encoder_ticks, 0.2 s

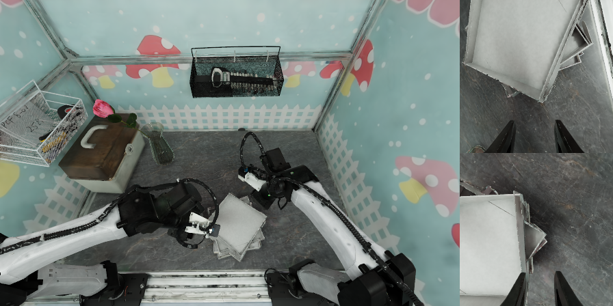R joints 22 74 64 -60 -11 -28, 248 -174 167, 23 30 -92, 78 -63 -1, 29. L joints -62 79 69 -56 -2 49, 157 26 176, 22 -35 -91, -90 28 -32, 38. Camera -53 -79 796, 62 0 -78, 0 -100 0
2296,2888,2771,1361,1917,1725,29,1343,2942,2830,1416,2026,2608,38

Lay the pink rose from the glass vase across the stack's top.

2252,2874,2783,1339,1916,1717,30,1431,2831,2701,1588,2039,2585,43
